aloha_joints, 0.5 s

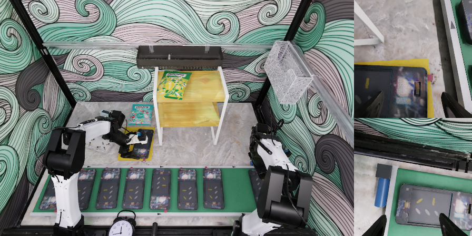R joints -13 89 58 -53 24 65, 254 -437 96, 1 -42 -91, -98 -16 6, 76. L joints -10 122 83 -46 38 81, 379 122 41, -5 -61 -79, -100 7 1, 78. Camera -130 -60 887, 65 -1 -76, 0 -100 1
[-0.182, 2.135, 1.457, -0.807, 0.655, 1.407, 0.84, -0.233, 1.547, 1.007, -0.928, 0.420, 1.132, 0.83]

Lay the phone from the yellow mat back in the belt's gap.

[-0.179, 2.144, 1.455, -0.780, 0.692, 1.435, 0.86, -0.233, 1.547, 1.007, -0.928, 0.420, 1.132, 0.83]
